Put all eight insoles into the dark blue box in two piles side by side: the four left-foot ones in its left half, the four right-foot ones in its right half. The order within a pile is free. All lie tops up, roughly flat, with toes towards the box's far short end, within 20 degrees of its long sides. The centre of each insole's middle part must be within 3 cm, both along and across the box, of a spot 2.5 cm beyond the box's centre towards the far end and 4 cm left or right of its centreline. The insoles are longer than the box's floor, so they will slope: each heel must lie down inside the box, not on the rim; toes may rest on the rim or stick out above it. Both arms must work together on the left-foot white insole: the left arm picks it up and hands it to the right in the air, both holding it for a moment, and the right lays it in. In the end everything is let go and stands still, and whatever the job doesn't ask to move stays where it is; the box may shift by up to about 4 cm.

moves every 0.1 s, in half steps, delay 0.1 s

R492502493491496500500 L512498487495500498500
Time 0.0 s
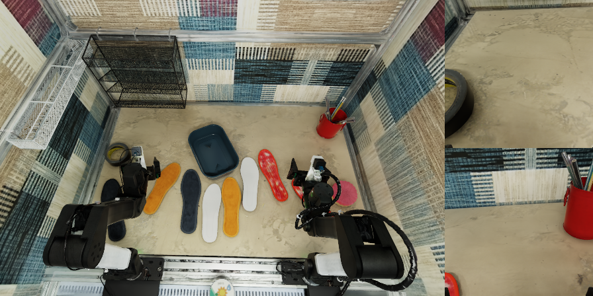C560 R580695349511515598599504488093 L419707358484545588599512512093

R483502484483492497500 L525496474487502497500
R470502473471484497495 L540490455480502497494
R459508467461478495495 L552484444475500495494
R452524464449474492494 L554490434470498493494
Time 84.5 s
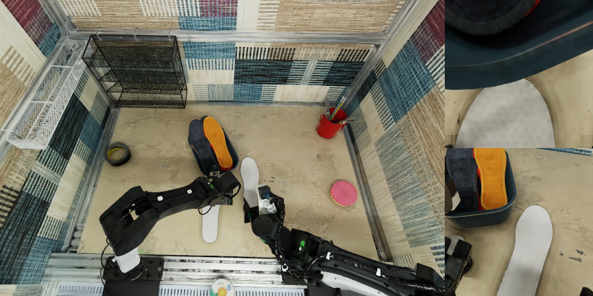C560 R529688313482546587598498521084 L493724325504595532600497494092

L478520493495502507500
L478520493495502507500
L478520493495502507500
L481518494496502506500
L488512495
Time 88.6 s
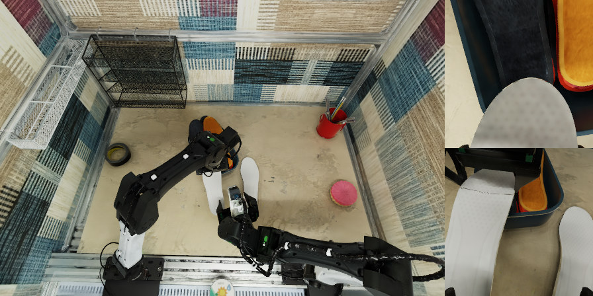C560 R507692313480548585597497525084 L489699344492597522598504519070

R471488506505506504500 L516476510504496491500
R473488505505506504500 L516478510504496491500
R482488505505506504500 L516478510507496492500
R485488505505506504500 L517478511507496492500
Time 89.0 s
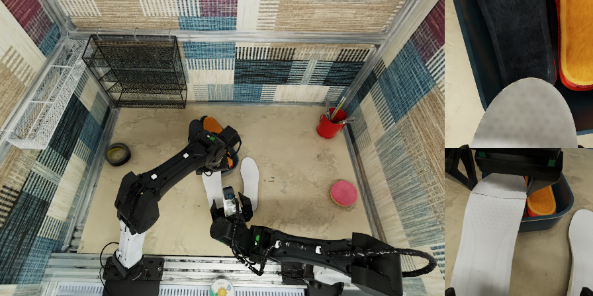C560 R503692313480548586597497524084 L489699344492597521598504519070

R487490505505506504500 L516482510507496492500
R484488504505506504500 L513486507505498493500
R481490503504506503500 L508494503
R484490504504504503500 L504496500
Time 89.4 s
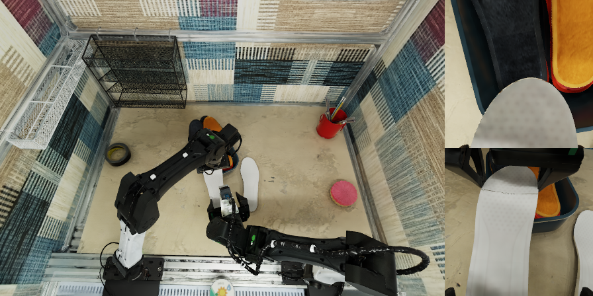C560 R500692313480547586597498524084 L490697345494597523598501521070

R490490503504504503500 L503496501
R499492503504504503500 L503496501
R499490503504504503500 L501496502
R499490503503504501500
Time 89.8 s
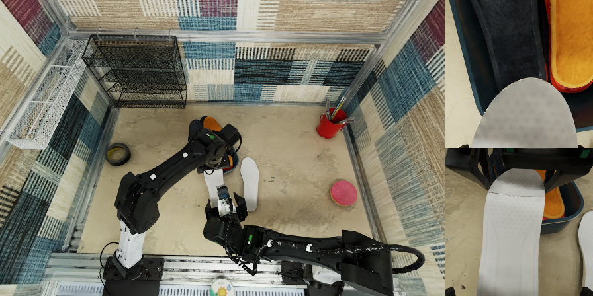C560 R499692313480547586597498524084 L490697345495597523598501521070

R501492502
R501492502
hold
hold
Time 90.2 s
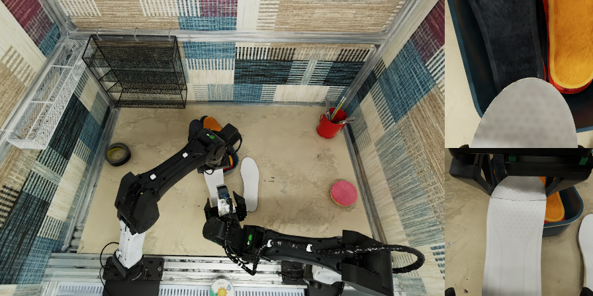C560 R498690314480546587597500523085 L491697345495597523598500521070

R502504499
R502504499
hold
hold
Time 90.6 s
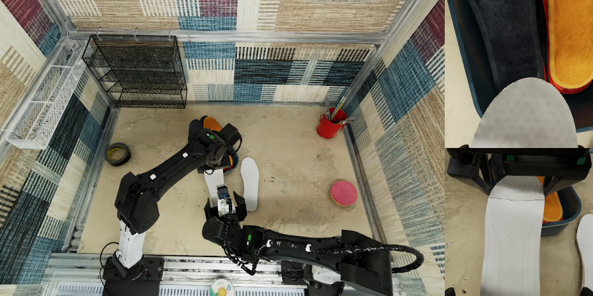C560 R499691314481546587598499522085 L491697345495597523598500521070

hold
hold
hold
hold
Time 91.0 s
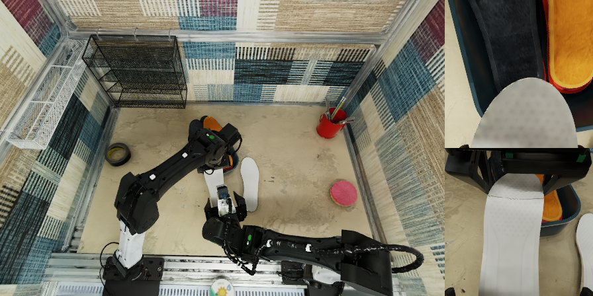C560 R499691314481546587598498522085 L491697345495597523598500521070

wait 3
R495510512
R490520521501502502500
R483534533
R480538540
